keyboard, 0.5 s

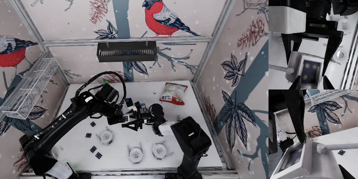R -69 689 362, -99 -3 -11, -12 32 94, 78. L -83 631 345, 48 87 13, 32 -4 -95, 34. Camera 895, -2 76 65, 100 3 0

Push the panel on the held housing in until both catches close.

R> d12 f26 w1 k5 e3 l4 x12 L> d2 r5 s7 q2 j1
